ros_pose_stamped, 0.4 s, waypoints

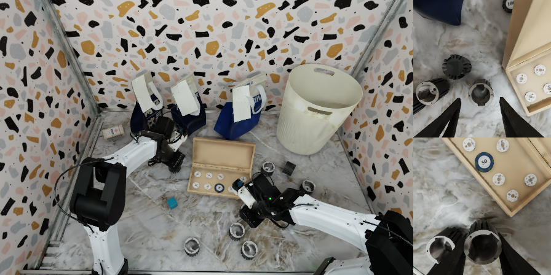R 225 -103 47, 29 26 -92, 67 -74 0, 50. L 424 172 68, 35 -17 -92, -53 -85 -5, 64. Camera -109 53 868, 63 -1 -78, 0 -100 2
right_pose: {position: {x: 0.2253, y: -0.1026, z: 0.0468}, orientation: {x: -0.914, y: -0.353, z: -0.185, w: 0.070}}
right_gripper: {position: 0.0498}
left_pose: {position: {x: 0.4242, y: 0.1716, z: 0.0684}, orientation: {x: 0.940, y: -0.276, z: 0.197, w: 0.034}}
left_gripper: {position: 0.0643}

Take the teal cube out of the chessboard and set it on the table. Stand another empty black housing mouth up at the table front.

right_pose: {position: {x: 0.2259, y: -0.1021, z: 0.0476}, orientation: {x: -0.914, y: -0.353, z: -0.186, w: 0.071}}
right_gripper: {position: 0.0358}
left_pose: {position: {x: 0.4269, y: 0.1709, z: 0.0656}, orientation: {x: 0.940, y: -0.274, z: 0.199, w: 0.045}}
left_gripper: {position: 0.0648}
